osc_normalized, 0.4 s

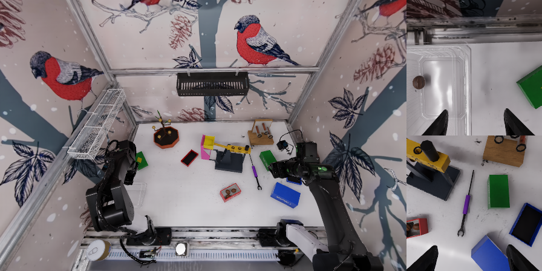R 255 -292 216, 55 15 -82, 27 -96 0, 76. L 251 442 106, 2 34 -94, 100 -2 2, 60. Camera -121 34 899, 64 2 -77, 1 -100 -2

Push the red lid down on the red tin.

[0.000, 0.000, 0.000, 0.000, 0.000, 0.000, -0.70, -0.007, -0.009, -0.085, 0.001, 0.001, 0.005, -0.32]
